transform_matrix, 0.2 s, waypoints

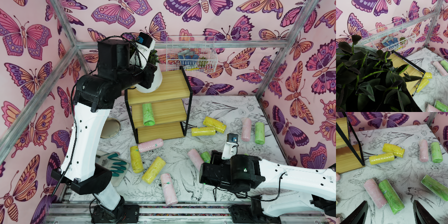R 171 -148 249, 79 -14 -59, -17 -99 0, 66. L 358 125 527, 82 -47 -33, -52 -85 -10, 10. Camera -129 66 867, 64 1 -77, 0 -100 -1
right matrix: 0.584 -0.171 0.794 0.171 -0.100 -0.985 -0.138 -0.148 0.806 0.001 -0.592 0.249; gripper: 0.066
left matrix: 0.234 -0.523 0.819 0.358 -0.254 -0.846 -0.468 0.125 0.938 -0.099 -0.331 0.527; gripper: 0.010

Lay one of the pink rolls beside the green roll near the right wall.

right matrix: 0.588 -0.177 0.789 0.172 -0.104 -0.984 -0.143 -0.148 0.802 0.002 -0.597 0.249
left matrix: 0.303 -0.543 0.783 0.368 -0.284 -0.836 -0.470 0.115 0.910 -0.080 -0.407 0.503; gripper: 0.000
